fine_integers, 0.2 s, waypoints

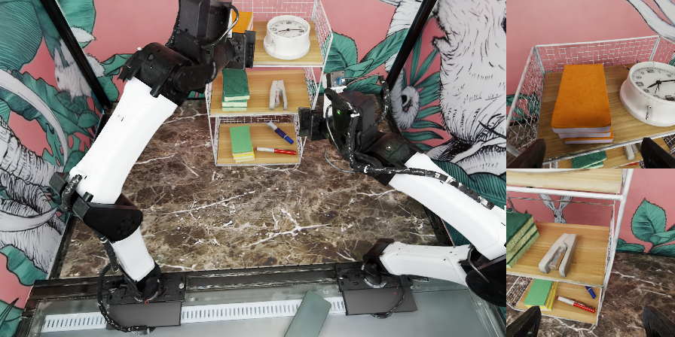R 319 -154 340, 93 13 -34, 14 -99 -1, 87. L 382 52 491, 92 -24 -31, -25 -97 0, 80. Camera -190 38 838, 57 -4 -82, -6 -100 0
31883,-15380,34017,-24981,-1672,-17569,8712,38159,5182,49148,24111,-3061,17447,7977

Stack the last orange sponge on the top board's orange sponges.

31856,-15367,34020,-25002,-1525,-17698,8804,36187,5701,48748,24411,-2891,17377,7970
